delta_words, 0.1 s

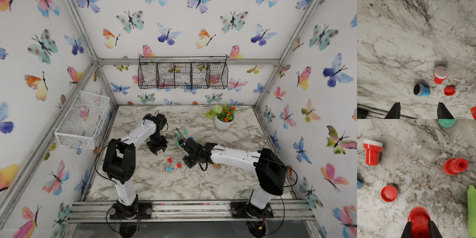R 64 812 371, -25 92 31, 77 -1 64, 17. L -101 784 404, 9 98 -15, 86 0 51, 42. Camera 887, 1 77 64, 100 -1 0

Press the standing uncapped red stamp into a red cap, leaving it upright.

R right 31 up 23 away 15 tipaway 1 ccw 3 close 17 L right 8 down 2 away 1 tipaway 0 open 1
